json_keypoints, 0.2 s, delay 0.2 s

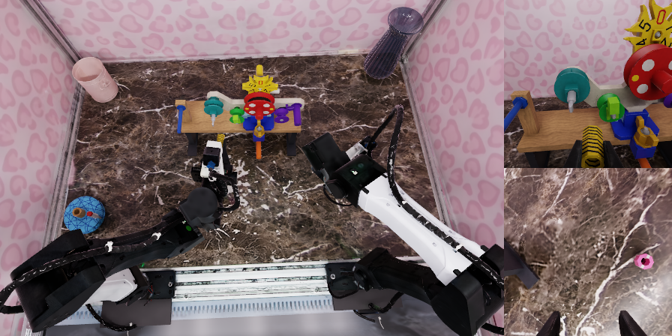R 265 -229 131, 43 -23 -87, -73 -66 -19, 50. L 309 62 217, 99 -14 -3, -15 -99 -4, 17. Camera 5 -2 879, 34 -1 -94, -4 -100 0
{"right": {"points": [212.8, -201.5, 235.3, 290.2, -206.1, 137.3, 239.7, -252.2, 124.3]}, "left": {"points": [190.8, 79.8, 221.1, 306.8, 44.3, 216.5, 312.2, 80.7, 218.1]}}

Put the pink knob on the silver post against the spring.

{"right": {"points": [228.2, -259.3, 221.6, 282.7, -256.5, 109.1, 221.9, -289.9, 100.5]}, "left": {"points": [204.0, 81.4, 227.8, 323.4, 65.8, 228.5, 324.3, 85.8, 228.7]}}
